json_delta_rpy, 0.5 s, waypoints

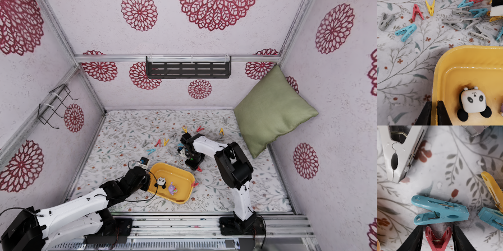R 297 -97 15, -1 -1 -100, 79 -62 0, 37. L 220 152 70, 65 -24 -72, -34 -94 0, 7. Camera -127 -61 883, 64 0 -77, -1 -100 0

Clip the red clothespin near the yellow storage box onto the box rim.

{"right": {"position": {"x": 0.4, "y": 0.3, "z": 0.0}, "rotation": {"roll": 0.1, "pitch": -0.1, "yaw": -0.1}, "grip": 0.12}, "left": {"position": {"x": -0.2, "y": -0.2, "z": 0.0}, "grip": 0.02}}
